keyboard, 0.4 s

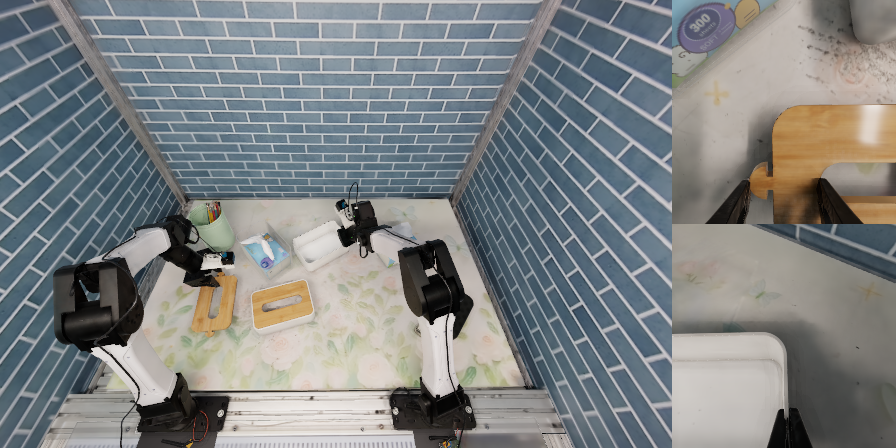R 32 741 585, -40 69 60, 83 0 55, 2. L -373 742 399, 33 94 5, 11 2 -99, 49. Camera 797, 1 77 64, 100 -1 0

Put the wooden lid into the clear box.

R> d3 r13 w5 i2 q23 l1 x2 L> d3 r104 w25 i1 q17 l5 x43
